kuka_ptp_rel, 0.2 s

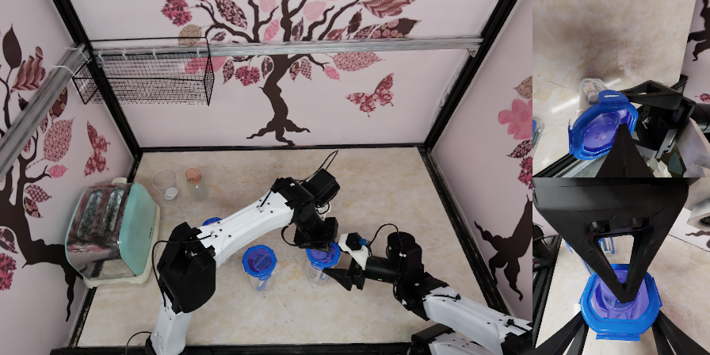R joints 20 61 13 22 -43 -17, 222 -105 124, 39 86 -33, 91 -42 -3, 72. L joints -51 115 105 -61 22 -40, 234 -93 160, -11 -46 -88, -23 -85 47, 0. Camera -125 51 882, 64 1 -77, -1 -100 -2

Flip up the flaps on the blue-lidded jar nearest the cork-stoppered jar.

R: PTP_REL {A1 0.08, A2 0.00, A3 -0.05, A4 -0.10, A5 0.35, A6 -0.16}
R: GRIP(92.0)
L: PTP_REL {A1 -0.08, A2 0.07, A3 0.14, A4 -0.13, A5 -0.12, A6 -0.06}
